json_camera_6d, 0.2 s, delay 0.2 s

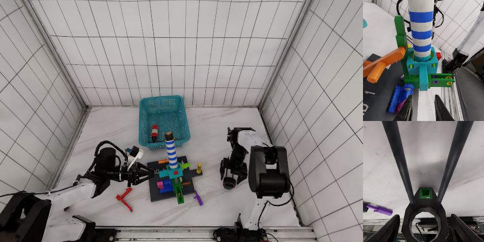R 223 268 858, -14 88 45, 97 22 -14, 68. L -126 218 772, 97 9 21, 18 28 -94, 26. Camera 886, 0 -65 -76
{"right": {"position": [0.223, 0.268, 0.858], "rotation": [0.224, -0.414, 0.882, 0.965, 0.220, -0.141], "gripper": 0.068}, "left": {"position": [-0.126, 0.218, 0.772], "rotation": [0.145, -0.955, -0.260, 0.181, 0.284, -0.942], "gripper": 0.026}}

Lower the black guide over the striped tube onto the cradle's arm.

{"right": {"position": [0.222, 0.272, 0.850], "rotation": [0.256, -0.634, 0.729, 0.965, 0.216, -0.151], "gripper": 0.068}, "left": {"position": [-0.126, 0.218, 0.772], "rotation": [0.145, -0.955, -0.260, 0.181, 0.284, -0.942], "gripper": 0.026}}
